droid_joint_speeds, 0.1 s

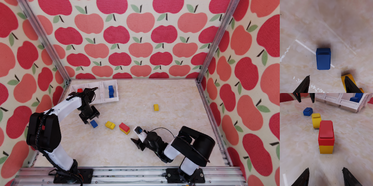R joints 52 93 10 59 -1 0, 211 -31 41, 55 72 -42, 80 -61 0, 56. L joints -9 99 72 -61 1 -51, 311 251 69, 2 -3 -100, 66 -75 3, 61. Camera -132 -66 873, 64 1 -77, 0 -100 -1

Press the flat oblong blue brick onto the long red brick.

[0.00, 0.00, 0.00, 0.00, 0.00, 0.00, 0.41, 0.00, 0.00, -0.02, 0.02, 0.02, 0.00, 0.34]
